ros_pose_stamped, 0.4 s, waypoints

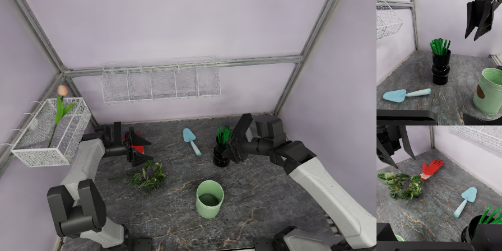R 279 -92 272, 45 73 -51, 85 -53 -2, 37. L 317 217 221, 26 -95 -18, -96 -27 2, 74. Camera -96 43 858, 66 1 -75, 0 -100 -2
right_pose: {position: {x: 0.2788, y: -0.0919, z: 0.2718}, orientation: {x: -0.763, y: -0.416, z: -0.430, w: 0.245}}
right_gripper: {position: 0.0365}
left_pose: {position: {x: 0.3170, y: 0.2168, z: 0.2213}, orientation: {x: 0.613, y: -0.460, z: 0.507, w: 0.394}}
left_gripper: {position: 0.0740}

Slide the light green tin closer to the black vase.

right_pose: {position: {x: 0.2258, y: -0.0727, z: 0.2331}, orientation: {x: -0.849, y: -0.365, z: -0.349, w: 0.159}}
right_gripper: {position: 0.0378}
left_pose: {position: {x: 0.3170, y: 0.2167, z: 0.2215}, orientation: {x: 0.613, y: -0.460, z: 0.507, w: 0.393}}
left_gripper: {position: 0.0737}
